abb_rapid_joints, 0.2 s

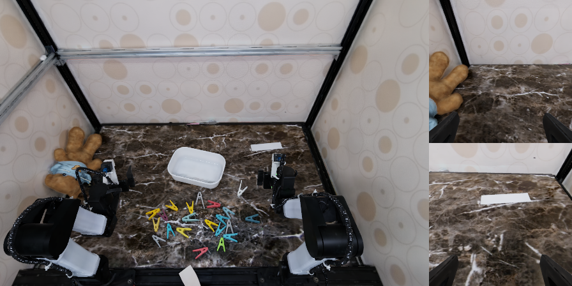R joints 1 89 24 38 3 -1, 390 -306 88, 89 -3 -46, -2 -100 3, 92. L joints -2 91 12 72 -9 4, 369 322 139, 98 13 -13, 12 -99 -9, 92. Camera -123 -63 883, 64 0 -77, -1 -100 0
T_ROB_R: MoveAbsJ [1.1,89.0,24.1,38.0,2.6,-0.9], vmax, fine, tool0;
T_ROB_R: g_MoveTo 92.4;
T_ROB_L: MoveAbsJ [-2.0,91.1,12.0,71.9,-8.9,4.0], vmax, fine, tool0;
T_ROB_L: g_MoveTo 92.4;

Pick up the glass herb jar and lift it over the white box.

T_ROB_R: MoveAbsJ [1.1,87.1,23.9,36.3,2.5,-0.9], vmax, fine, tool0;
